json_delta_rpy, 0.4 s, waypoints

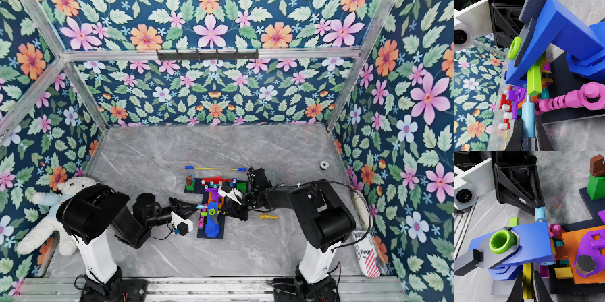R 247 -42 61, -11 87 -47, 94 -7 -34, 10. L 266 64 59, 37 -90 -25, -50 3 -86, 13. Camera -119 -67 883, 62 1 -78, 0 -100 -1

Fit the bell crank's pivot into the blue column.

{"right": {"position": {"x": -0.5, "y": 0.3, "z": 0.8}, "rotation": {"roll": 0.3, "pitch": 0.1, "yaw": 0.1}, "grip": 0.00}, "left": {"position": {"x": -7.4, "y": -25.6, "z": 6.4}, "rotation": {"roll": -1.5, "pitch": -1.1, "yaw": -3.2}, "grip": 0.00}}
